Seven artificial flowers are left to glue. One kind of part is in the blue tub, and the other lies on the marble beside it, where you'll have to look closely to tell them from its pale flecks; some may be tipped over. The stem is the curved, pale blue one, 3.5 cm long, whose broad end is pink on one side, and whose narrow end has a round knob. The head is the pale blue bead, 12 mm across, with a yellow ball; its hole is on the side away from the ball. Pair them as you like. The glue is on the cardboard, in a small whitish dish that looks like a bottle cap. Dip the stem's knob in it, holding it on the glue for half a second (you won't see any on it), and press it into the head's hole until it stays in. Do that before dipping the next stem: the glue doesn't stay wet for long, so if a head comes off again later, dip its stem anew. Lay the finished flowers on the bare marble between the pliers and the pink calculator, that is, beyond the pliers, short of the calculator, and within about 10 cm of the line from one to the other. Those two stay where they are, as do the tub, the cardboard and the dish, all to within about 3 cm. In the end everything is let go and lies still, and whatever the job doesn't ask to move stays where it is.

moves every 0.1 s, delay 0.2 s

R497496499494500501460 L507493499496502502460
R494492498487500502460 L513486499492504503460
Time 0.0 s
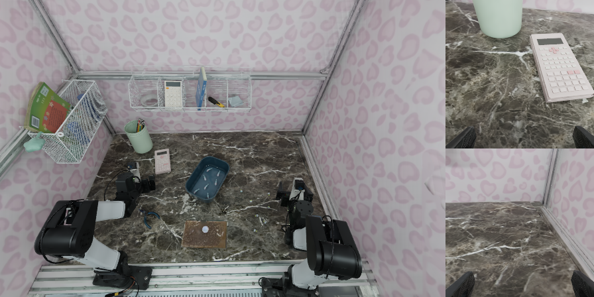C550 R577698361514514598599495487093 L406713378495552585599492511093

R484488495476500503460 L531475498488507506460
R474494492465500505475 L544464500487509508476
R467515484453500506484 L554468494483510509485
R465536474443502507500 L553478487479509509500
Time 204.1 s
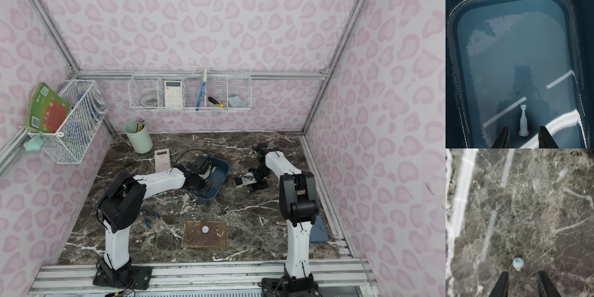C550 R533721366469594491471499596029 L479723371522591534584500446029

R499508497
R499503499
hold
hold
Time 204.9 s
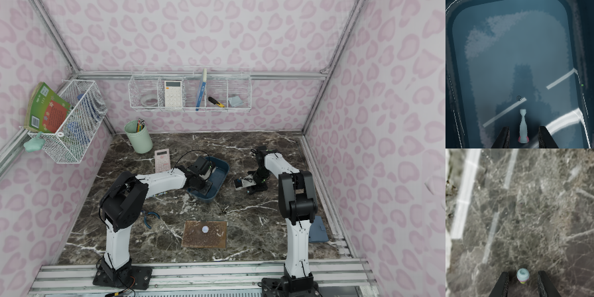C550 R533724365468594488470502595029 L480724372522591534584500446029

R500499500500500500488 L500499500500500500489
R500499500500500500491 L500499500500500500494
R500499500500500500491 L500500500500500500494
R500499500500500500491 L500499500500500500494
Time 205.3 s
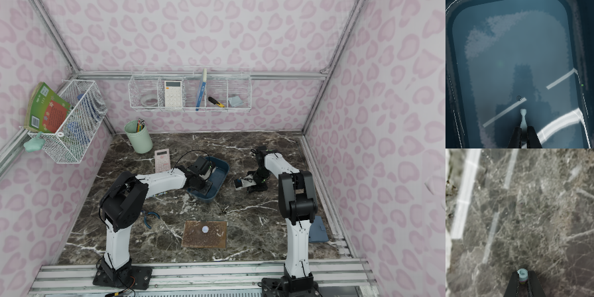C550 R533724365468594488470502595010 L480724372522591534584500446008

R500492500 L500490500
R500484500 L500481500
R500475500 L500466501
R500466502 L501450502
R501453502503501499491 L501443492501505501494
R501442500505502497491 L500440481500511504494
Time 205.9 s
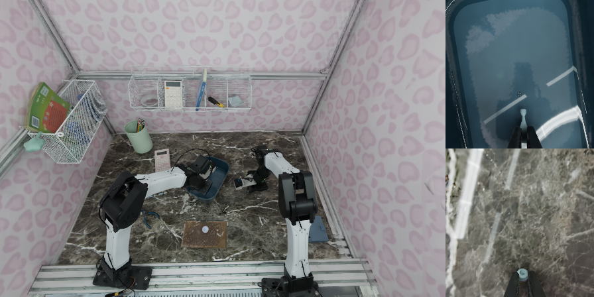C550 R533722365468594487470503595010 L479721371520593532584500446008

R502429497508503495491 L497450463498519508494
R505422496510504493491 L496461448497526512494
R508421493511506490491 L494474438495531513494
R509424489512507488491 L493481435495533513494
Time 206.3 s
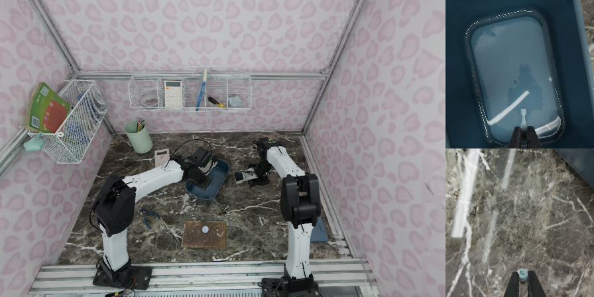C550 R533708366468594492472499596010 L480708367520593530579503438008

R512429484514509486491 L490490434494533512494
R515431483516511485491 L489497433493533512494
R518434482521513483491 L490504434493534511494
R521437482525514482491 L491508436493535510494
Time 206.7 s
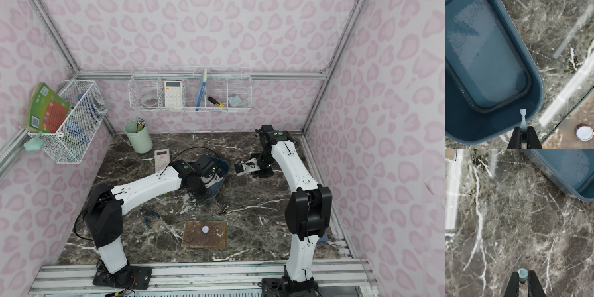C550 R534684363477597508477487596010 L480703346516597518551507415008

R524448480530516481491 L491518441492535508494
R527458481533518481491 L492525447492534506494
R528472486536519482491 L494524464494526503494
R528478493540519483491 L498518479496519500494
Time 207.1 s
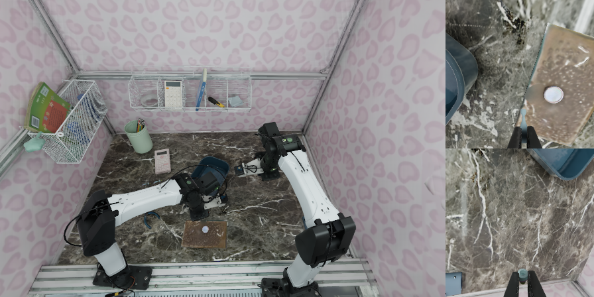C550 R539669352494595531482469593010 L479709328508600505519503402008

R528491496543519484491 L503510492499512497494
R527497499546519486491 L504507495499509497494
R525506503547518488491 L502506496499506498494
R522510507548517491491 L501505495498505499494
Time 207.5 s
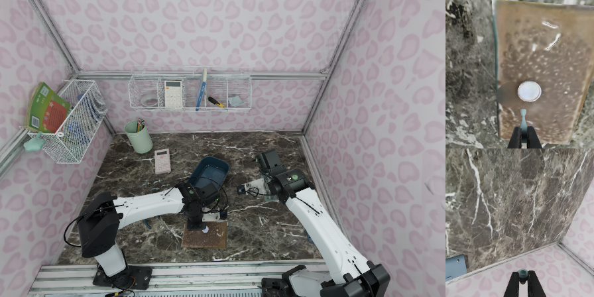C550 R546674342514582556483446583010 L478715324508600501504500400008

R518515511545516494491 L499505495498503500494
R514517512543514497491 L499504495498502500494
R510517514540513500491 L498504495
R506518514537511501491 L498504495
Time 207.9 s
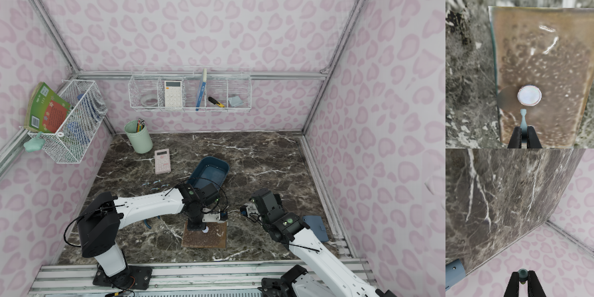C550 R552692338528560575480427566010 L479715324509600501502501400008

R502507516533509503491 L497504494498502501494
R499497517530508505491 L498503495
R498479518527506507491 L499502497
R497468517524506509491 L500501498
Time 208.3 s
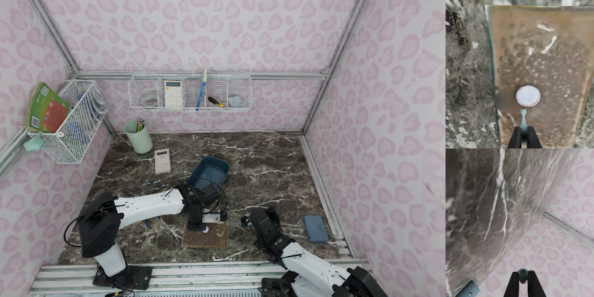C550 R554710337534547582476420555010 L478716323509600500501500400008

R498465514520505508491
R500471509516505506491
R502476506512505504491
R503479505511505503491
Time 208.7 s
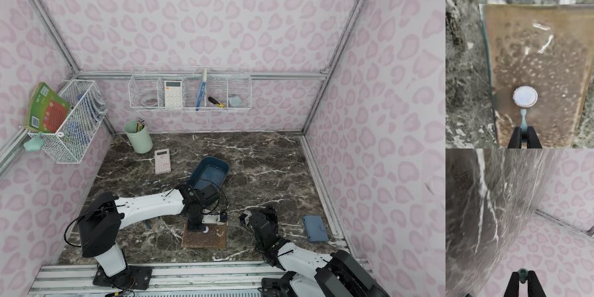C550 R553708340532539586481414546010 L478716322509600499500499400008

R502483503509504502491
R501488503506503502491
R500493501504502501491
R500497501
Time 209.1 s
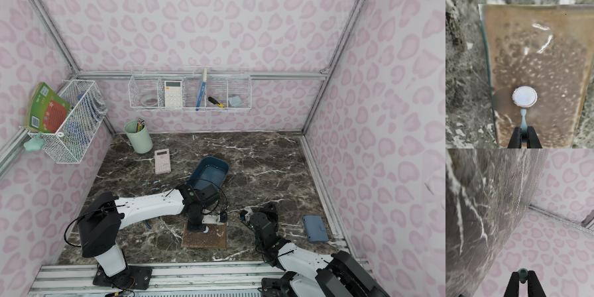C550 R553703341535532588484409539010 L478716322509600499500499400008

hold
hold
R499502500
R499502500
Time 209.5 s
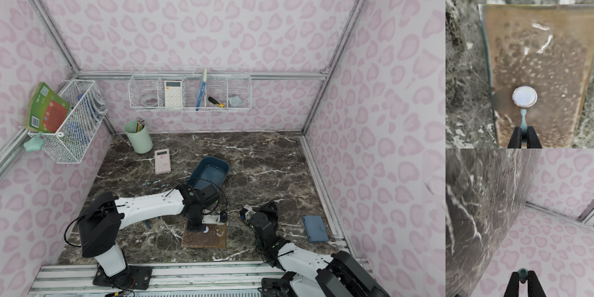C550 R553702341536530588485408537010 L478716322509600499500499400008

R499502500
R499502500
R499502500
hold
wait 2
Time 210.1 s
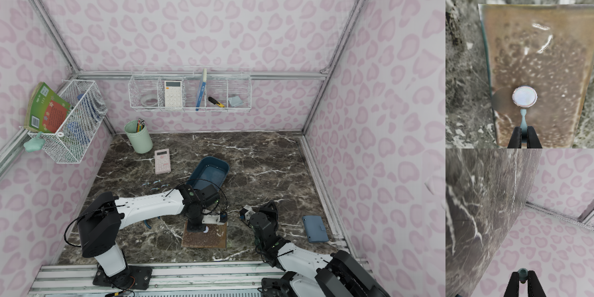C550 R553702341536530588485409537010 L478716322509600499500499400008

hold
L500505500
L500509499
L500512499
L501510500
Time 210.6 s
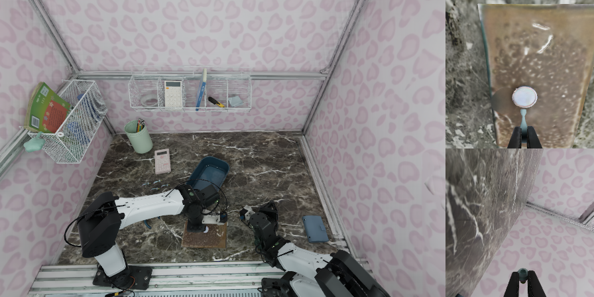C550 R553702341536531588484409538010 L478717322509600499500499400008

L502507501
L502507502
L502506502
L502506502
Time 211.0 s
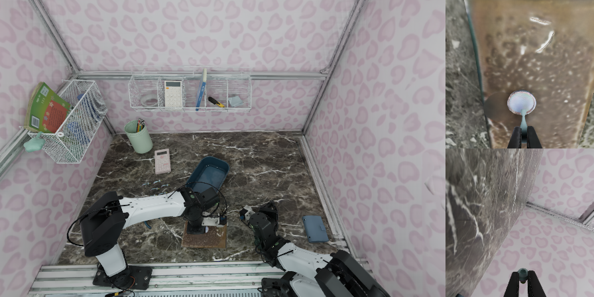C550 R553702341536531588485409538010 L478720322508600499500499400008

L502506502
L501504502
L500503501
L500502501
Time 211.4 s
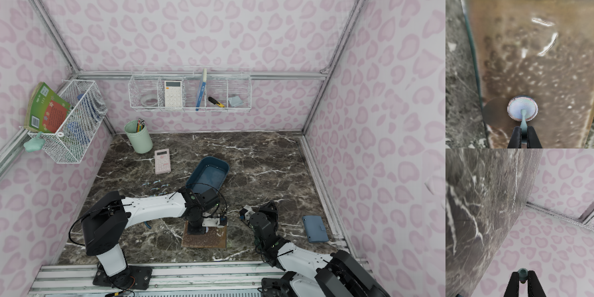C550 R553702341536531588485409538010 L478722322508600499500499400008

L500502501
L500502501
L500502501
L500502501
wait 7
L500494501
L500487501
L500477501
L501468501
L501459507496502491494
L500455511492504483494
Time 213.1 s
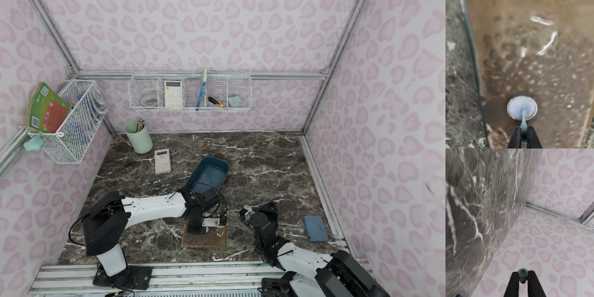C550 R553702341536531588485409538010 L478721322507600498500498400008

R489499499 L497453519487507474494
R477497499 L497452525485509468494
R461495498499501500491 L500455527484513464494
R456495496499504499491 L503457525484515461494
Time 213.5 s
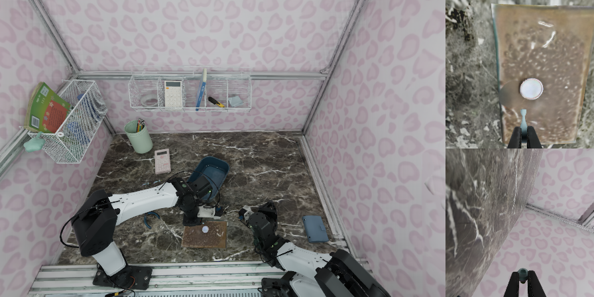C550 R548702342532531589484409538010 L475712328524596488499488401008

R455496493499506498491 L506463523485516459494
R460499491499507496491 L506470521484516458494
R464500491499508495491 L506478517484515457494
R464499491500508495491 L508480517485513455494
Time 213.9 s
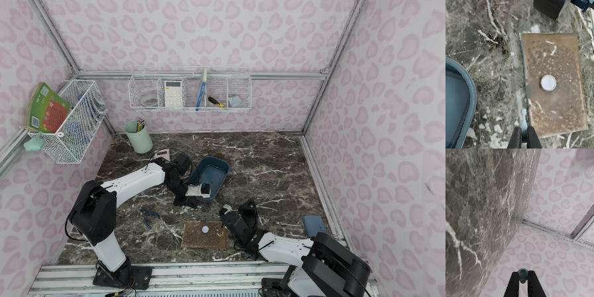C550 R527699342528533590486409538010 L473706340553580471485475404008

R463498493500508495491 L510483508490510463494
R463497493501507494491 L511483501493507471494
R464497494501506493491 L510481496497504480493
R465498495501505492491 L509481498498502485493
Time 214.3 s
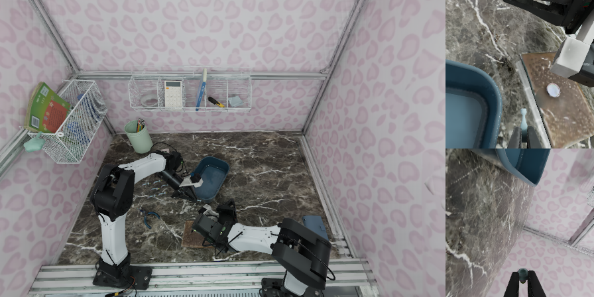C550 R509699342529535589488409540010 L474708346570557457469470410008

R464498498501504492491 L507483500498501489494
R463499501501504491491 L505486500497500492494
R476499502501503491491 L504487500497500494493
R489500501501503490491 L503486501497499495494
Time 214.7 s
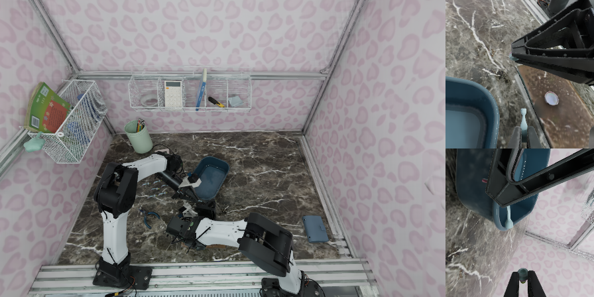C550 R488699342531537588491409541010 L476707345575548454463474411008

R505499499501502489491 L503486501497499496494
R509498500502501490491 L503486501497499496494
R510498499502500491491 L502489500498499497494
R509498499502500492491 L501492499497499497493
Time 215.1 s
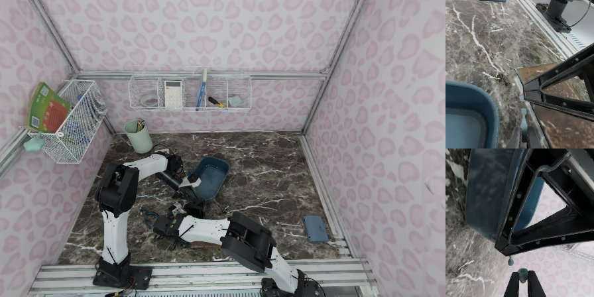C550 R483700343533537587491409541010 L476706345576546454462475411008

R509500499501500492491 L502493499498499498494
R508501499500500493491 L502494500
R507502499500500494491 L501496501
R506503499500500495491 L501497501
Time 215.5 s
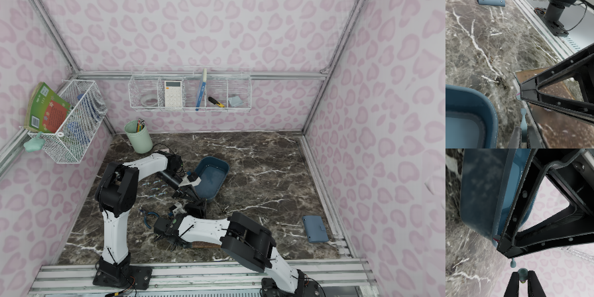C550 R484699343534534588488409540010 L476705345577544453462473412008

R504503499500500497491
R503501500 L499502500
L498503500
L498503500
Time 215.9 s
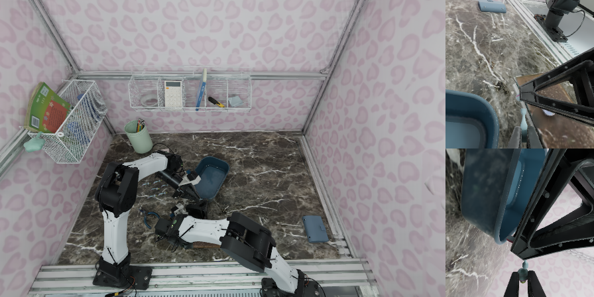C550 R485700342535533587485410541010 L477703345578541454462473412008

L498503500
L498502500
L498503500
L498502500
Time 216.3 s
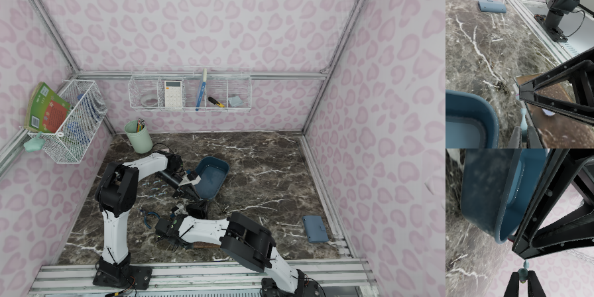C550 R485699342536533588485410540010 L477703345578541454462473412008

hold
hold
hold
hold
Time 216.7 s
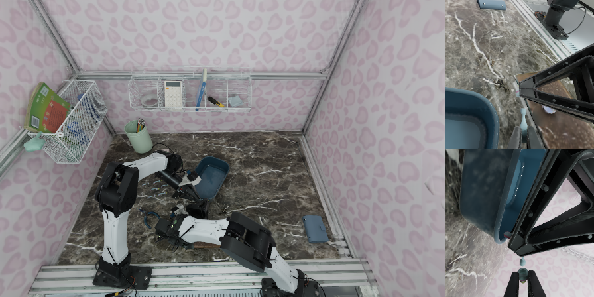C550 R485699342536533588485410540010 L477704345577543454462473412008

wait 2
R498501500
R495502501
R494502501
R491501502
R490498502
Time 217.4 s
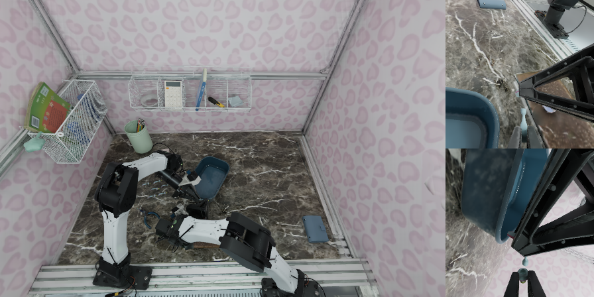C550 R485701342536532587483410540010 L477704345577543454462474411008

R490496502
R490496502501500504491 L501500499
R489496501502500505491 L502499499499500499493
R487496501502500507491 L505497498499500498493
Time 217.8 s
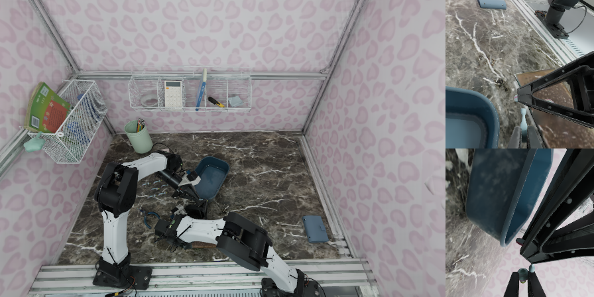C550 R484701343537532587481411541010 L476704345577543454462474411008

R483496501502500508491 L508495498499500497493
R477497501503499512491 L513489497498500493493
R471497500503498516491 L517484496498500490493
R465497499504497521491 L522478494497501487493
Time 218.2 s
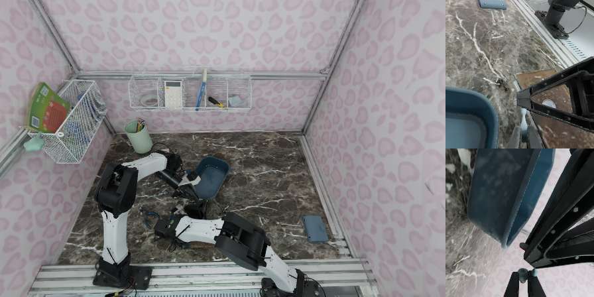C550 R484702343537532587480411542010 L476704345578543454462474411008

R458498498505497525491 L527472492496501484493
R459497498505497525491 L526473492496501484493
R459497498505497524491 L526473492496501484493
R468496499504498519491 L519480495497500489493
R477495501503498513491 L513488497498500492493
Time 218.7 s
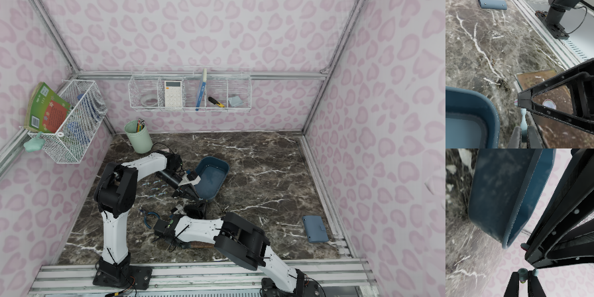C550 R484702343538533587481411542010 L476704345578543454462474411008

R487494501502499508491 L505496499499500497493
R501492503501501500491 L495507502500500503493
R501492503 L496507501500500503493
R500492503 L497506501500501503493
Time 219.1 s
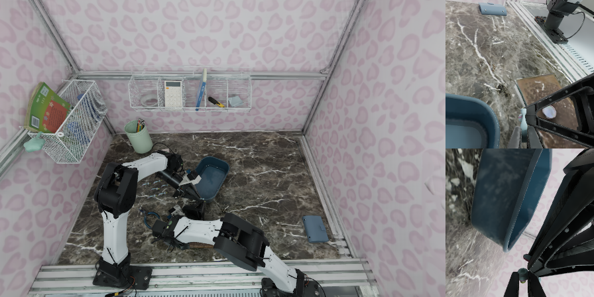C550 R482702342536533587484410541010 L478702345579541454462474411008

R498493502 L498505500
R497493503502500503491 L498505500
R497493503502500503491 L499505500
R497493503502500503491 L498505500
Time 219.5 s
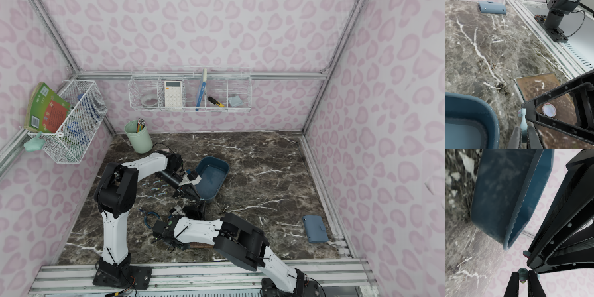C550 R482702342536533587481411541010 L478703345579541454462474411008

R497493503502500503491 L499505500
R497493502502500503491 L499505501
R497493502502500503491 L499504501
R497493501 L500504501
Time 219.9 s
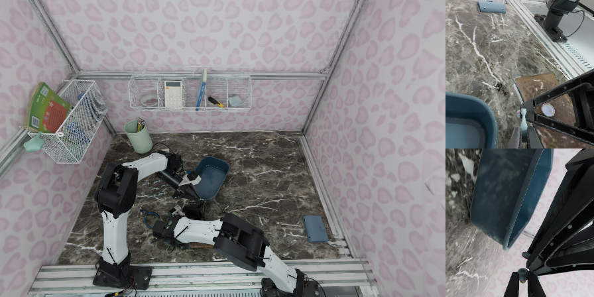C550 R482702342536533587482411541010 L477703345578542454462473411008

R498493501 L500504500
R498494501 L500505500
R499494501 L500505500
R499494501 L500505500
